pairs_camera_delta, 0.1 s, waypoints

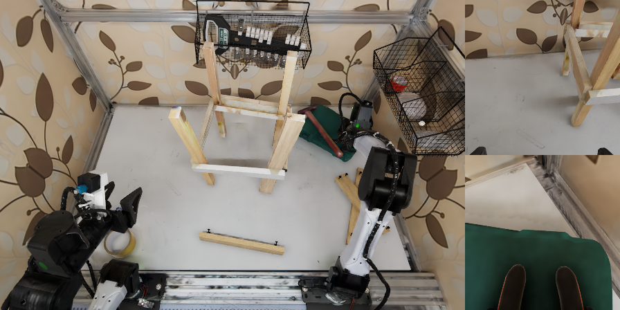R 472 -100 1023, 37 -18 91, 87 40 -28, 53. L -256 83 616, 26 -61 75, 97 17 -20, 67. Camera 873, 0 -55 -83

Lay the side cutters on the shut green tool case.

R: position x=+5 y=-25 z=-11 rotation rx=+4.6 ry=+0.8 rz=-1.3 grip=-41 | L: position x=+0 y=+0 z=+1 rotation rx=-0.2 ry=-0.4 rz=-0.2 grip=+1
